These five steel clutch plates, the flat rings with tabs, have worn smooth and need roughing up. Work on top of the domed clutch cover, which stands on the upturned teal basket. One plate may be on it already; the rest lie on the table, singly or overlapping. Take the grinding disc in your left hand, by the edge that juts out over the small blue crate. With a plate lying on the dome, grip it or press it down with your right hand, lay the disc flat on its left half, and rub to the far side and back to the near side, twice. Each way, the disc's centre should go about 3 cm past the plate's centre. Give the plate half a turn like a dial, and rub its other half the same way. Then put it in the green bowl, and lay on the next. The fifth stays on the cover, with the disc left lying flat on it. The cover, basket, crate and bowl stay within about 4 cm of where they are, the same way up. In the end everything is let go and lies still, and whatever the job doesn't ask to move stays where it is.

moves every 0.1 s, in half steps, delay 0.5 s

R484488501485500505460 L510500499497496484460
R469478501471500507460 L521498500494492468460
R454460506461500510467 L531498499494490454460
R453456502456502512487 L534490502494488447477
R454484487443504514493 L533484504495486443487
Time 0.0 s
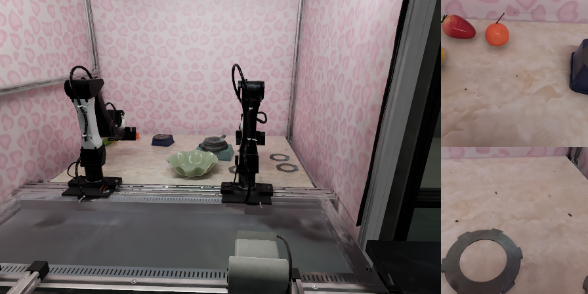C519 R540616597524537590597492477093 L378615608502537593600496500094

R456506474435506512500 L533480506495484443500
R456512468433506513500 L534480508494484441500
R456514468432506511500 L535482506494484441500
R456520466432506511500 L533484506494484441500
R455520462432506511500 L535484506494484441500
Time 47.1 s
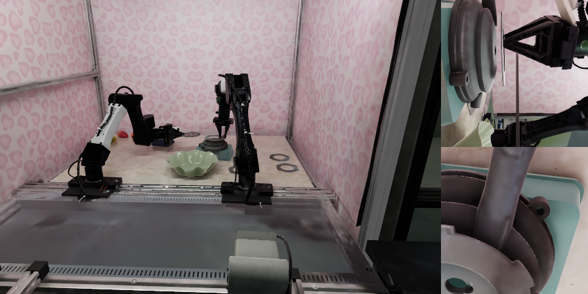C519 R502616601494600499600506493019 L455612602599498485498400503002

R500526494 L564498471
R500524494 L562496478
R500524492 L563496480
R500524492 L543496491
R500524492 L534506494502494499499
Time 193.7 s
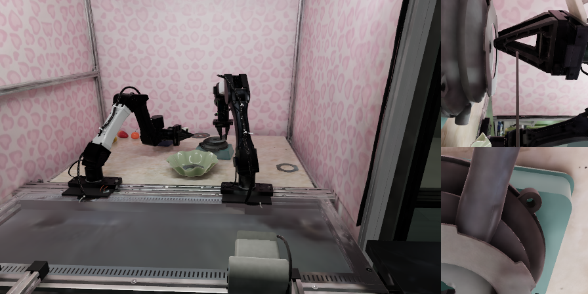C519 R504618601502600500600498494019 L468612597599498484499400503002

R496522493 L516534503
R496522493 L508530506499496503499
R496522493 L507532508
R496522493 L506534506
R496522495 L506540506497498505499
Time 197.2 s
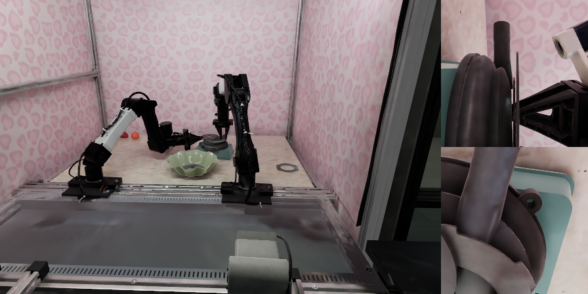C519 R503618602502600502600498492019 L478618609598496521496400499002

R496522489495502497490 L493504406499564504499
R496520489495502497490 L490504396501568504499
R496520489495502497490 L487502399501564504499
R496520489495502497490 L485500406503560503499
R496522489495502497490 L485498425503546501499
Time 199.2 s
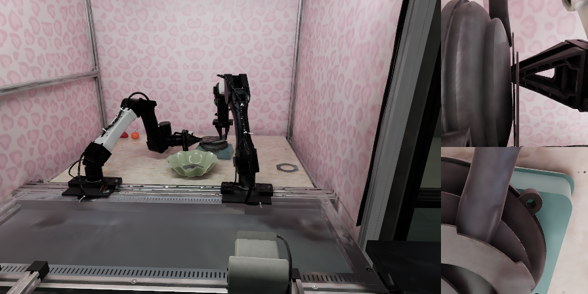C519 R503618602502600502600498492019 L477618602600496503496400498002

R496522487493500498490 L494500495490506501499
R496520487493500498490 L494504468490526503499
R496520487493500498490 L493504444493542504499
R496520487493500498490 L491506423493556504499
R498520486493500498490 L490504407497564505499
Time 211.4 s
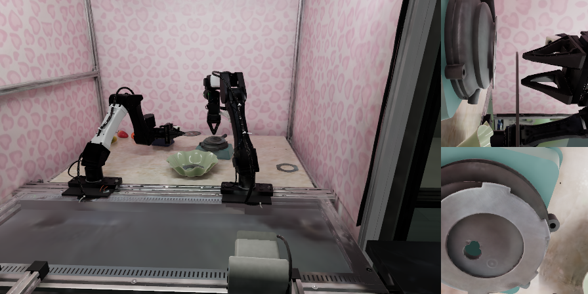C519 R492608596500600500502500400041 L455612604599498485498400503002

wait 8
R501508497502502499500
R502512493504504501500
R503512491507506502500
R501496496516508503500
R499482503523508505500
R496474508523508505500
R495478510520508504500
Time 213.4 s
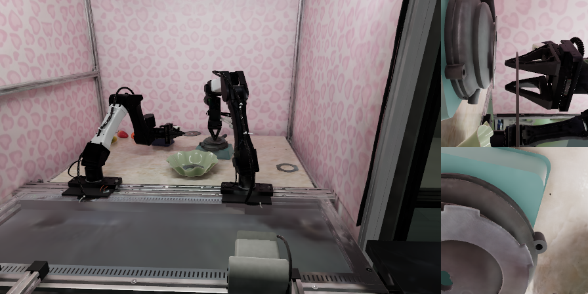C519 R494614593501600501499501400041 L455612604599498485498400503002

R494484514516506505500
R495490516514504504500
R497496511511504503500
R499496509509504503500
R497494511509502503500
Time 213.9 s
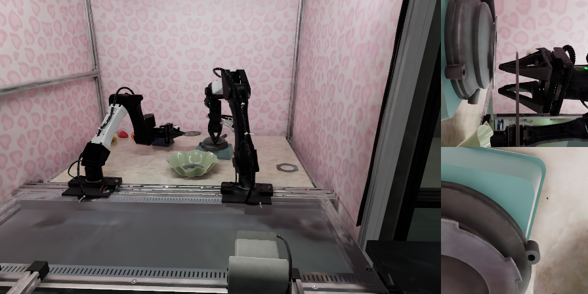C519 R494617590501600506496506400041 L455612604599498485498400503002

R497496511509502503500
R497502511509502503500
R500500500500500500500
hold
hold
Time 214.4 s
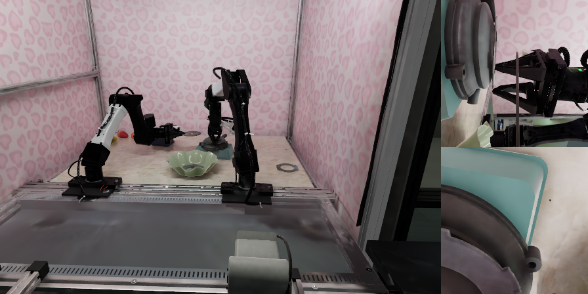C519 R494620590500600508494508401041 L455612604599498485498400503002

hold
R499504503
R499508504
R499510504500500500492
R500514506500500500492
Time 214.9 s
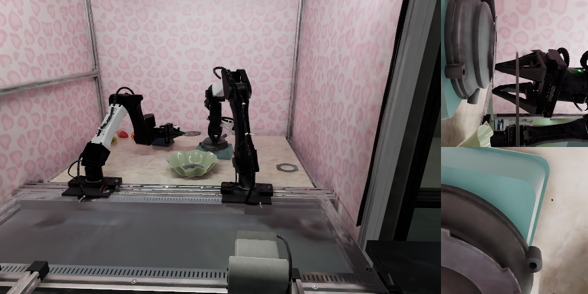C519 R494620590500600510494510401041 L455612604599498485498400503002

R500514506500500500488
R499516504500500500492
R501516502498500501479
R502514499498500501483
R501514497496500499490
R501514497496500499491
R501514497496500499491
R501494497491500497490
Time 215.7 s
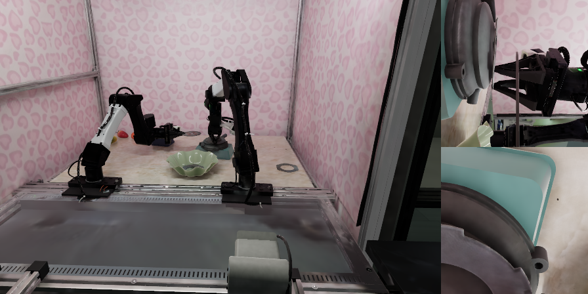C519 R494620591500599511494511401023 L455612604599498485498400503002

R501472496484500495490
R501474497486500496490
R503476495493500498490
R503480491
R504480492
R504480492
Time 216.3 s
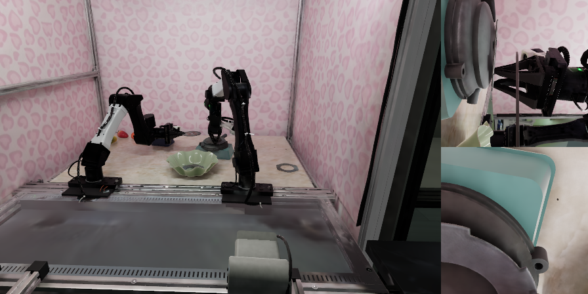C519 R494620591500600509494509401020 L455612604599498485498400503002

R504480492
R502480493
R501482497
R499482504
R497484509
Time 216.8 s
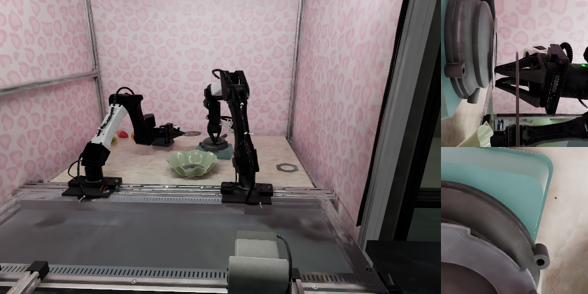C519 R494619592502600505494505400020 L455612604599498485498400503002

R495484510507500502490
R495486510507500502490
R499490509
R498494507
R499498504
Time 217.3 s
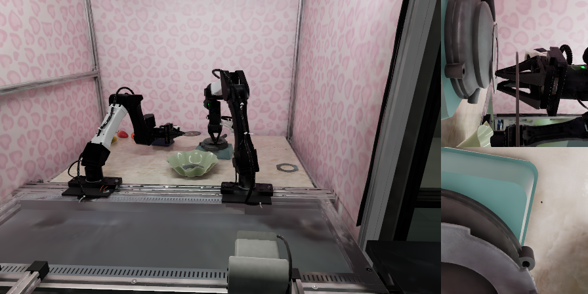C519 R494619590503600502494502400020 L455612604599498485498400503002

R499500504
R499500504
hold
hold
hold
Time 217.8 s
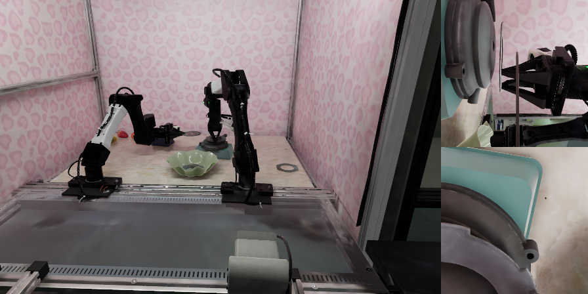C519 R494617591502600504494504400020 L455612604599498485498400503002

hold
hold
R501492502503498501490
R501482502506498505490
R505476503506480505490
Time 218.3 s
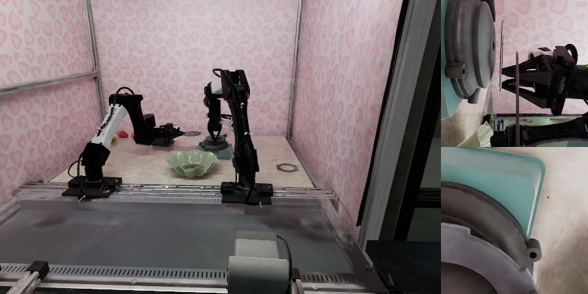C519 R494617591502600505494505400020 L455612604599498485498400503002

R509476503503464503490
R513488502501450502490
R516498503498444501490
R513502502496438501490
R513502500496436501490
R511502503496436501490
R510502505496436501490
R509502508496436501490
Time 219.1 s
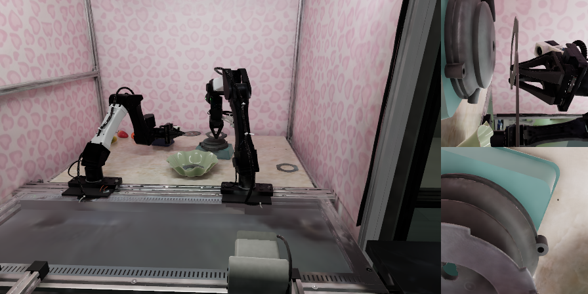C519 R495613592500600509509509401020 L455612604599498485498400503002

R507508508494434502490
R507514508494434500490
R507522508492434500490
R507530508489436499490
R505534509487436500490
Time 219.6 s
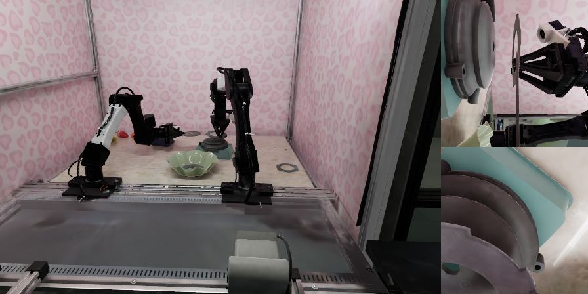C519 R499611594497600509543509410020 L455612604599498485498400503002

R504532511487436500490
R502530512487436500490
R500530513490434501490
R501532510488434502490
R500538508488436502490
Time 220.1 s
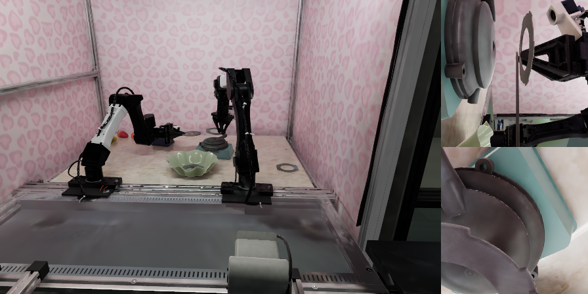C519 R501609597495599510572511432020 L455612604599498485498400503002

R499542509487436500490
R496546508487436500490
R496548508488436502490
R497548503488452502490
R497548497489468504490
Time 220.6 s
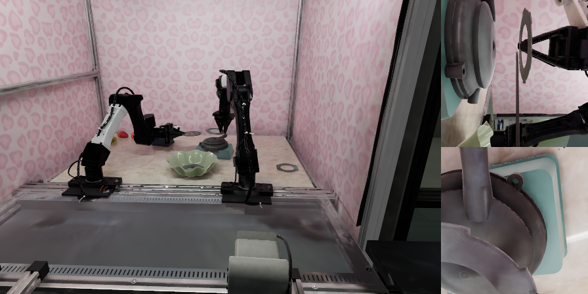C519 R503609602494600507592509463020 L455612604599498485498400503002

R494550494489480504490
R492554494489488504490
R492562488488494502490 L527498487
R492568480487496498490 L555498474
R493562477487496498490 L555498474
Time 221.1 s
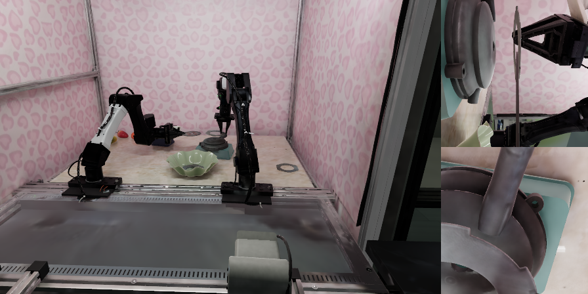C519 R504612604494600504600507495020 L455612604599498485498400503002

R495546485491498499490 L566496469
R493534492494498500490 L566494475
R492528494494498502490 L566492477
R491526492494498500490 L544490488
R493526490492498500490 L535502491
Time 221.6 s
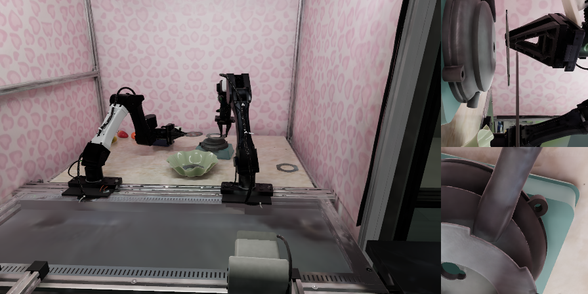C519 R504616603494600502600506500020 L459612602599498485498400503002

R493526490492498500490 L527510498503494497499
R493526490492498500490 L525516499503494497499
R493522492492498500490 L523520499503494497499
R496520493494500500490 L520510496
R496520493494500502490 L516510497
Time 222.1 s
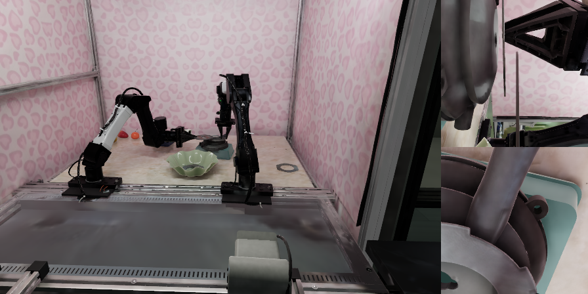C519 R504618603494600502600506500020 L471614596599499484499400504002

R496520493494500502490 L510516497503502501499
R496518493494500502490 L508520498
R496518493494500502490 L508526498497504505499
R496518493494500502490 L508532498495504506499
R496518493494500502490 L507534496494504506499
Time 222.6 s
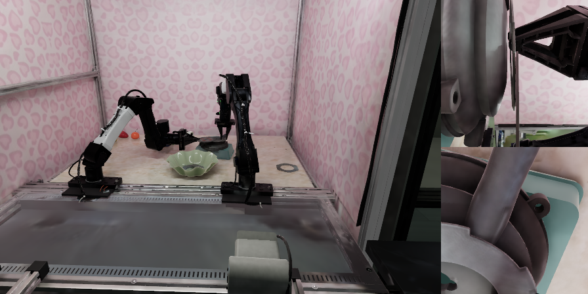C519 R504618603495600502600505501020 L474617596599498488498400503002

R495518491492500502490 L505532494492504507499
R495518491492500502490 L505532494490504507499
R495518491492500502490 L504532492490504507499
R495518491492500502490 L505532494490504507499
R495518491492500502490 L505532494490504507499
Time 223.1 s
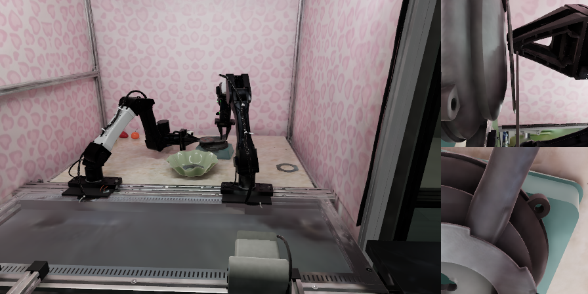C519 R504618603495600502600505501020 L475617596599497488497400499002

R495518491492500502490 L504530492488504508499
R495518491492500502490 L504530492488502508499
R495516491492500502490 L502528493488502508499
R495516491492500502490 L502526493488502508499
R495516491492500502490 L502522493489502505499
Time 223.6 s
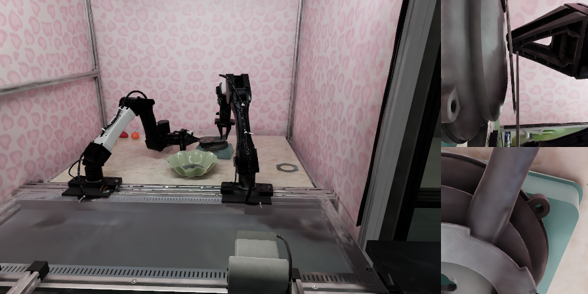C519 R504618603495600502600505501020 L475617596599497488497400498002

R495516491492500502490 L502522493489502505499
R495514491492500502490 L502520493489502505499
R495514491492500502490 L502520493489502505499
R495514491492500502490 L502520493489502505499
R495514491492500502490 L502504514497488499499
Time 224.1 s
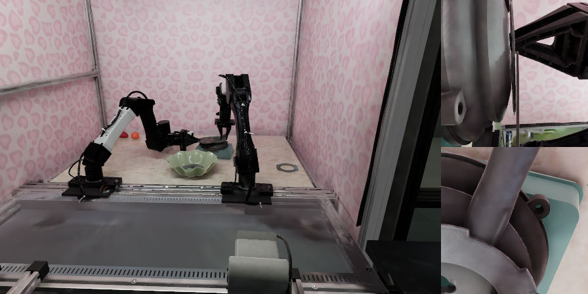C519 R504619603495600502600505501020 L475618596599498487498400498002

R495514491492500502490 L503488537504474492499
R495514491492500502490 L504494560500460494499
R495514491492500502490 L502496579494448495499
R495514489492500502490 L500496592492438496499
R496514489492500502490 L498496599492434496499
R496514489492500502490 L495496585492442496499
R496514489492500500490 L492498569492452496499
R497514490494500500490 L488498556491464497499
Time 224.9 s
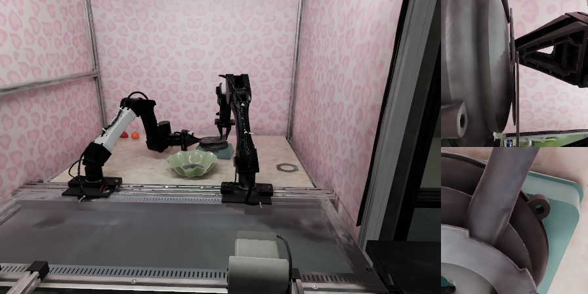C519 R504619603495600502600505501020 L477618598600497494497400496002

R497514490494500500490 L487498546488472495499
R497514490494500500490 L488500514489496497499
R498514488492500500490 L488502487492516500499
R498514488492498500490 L486504461494534502499
R498514488492498500490 L485504440497548503499
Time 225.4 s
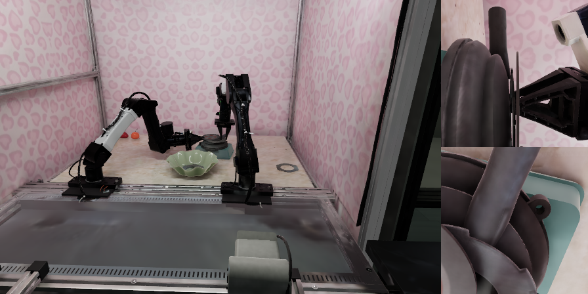C519 R504619604495600503600505501020 L479618607598495519496400498002

R499514490494500500490 L486504421501558502499
R499514490494500500490 L488502407503562503499
R499514490494500500490 L486500408505560503499
R499514490494500500490 L485498411505556503499
R498514488492500500490 L486498429506544500499
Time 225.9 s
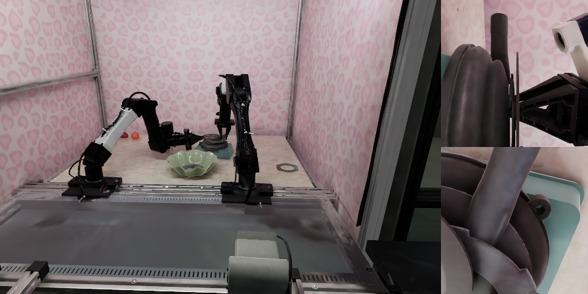C519 R503619604495600503600505501020 L479618607598496517495400500002

R498514488492500500490 L488496447506532500499
R498514488492500500490 L489492464510520497499
R499514490494500500490 L489490472511516496499
R499514490494500500490 L490492503507498496499
R499514490494500500490 L491492530503482497499
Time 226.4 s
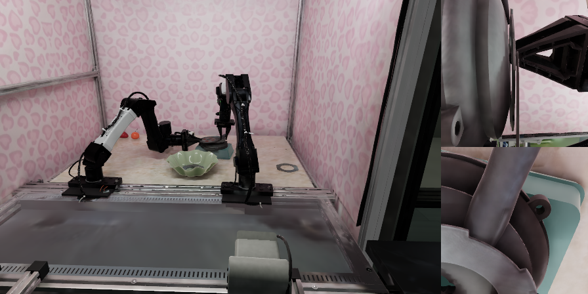C519 R503619604494600502600506501020 L477618597599497490496400499002

R499514490494500500490 L492492555501468497499
R500514487492500500490 L492494574497456497499
R500514487492500500490 L496494589495444497499
R500514487492500500490 L496494600492436496499
R501514489493500498490 L495496598492434496499
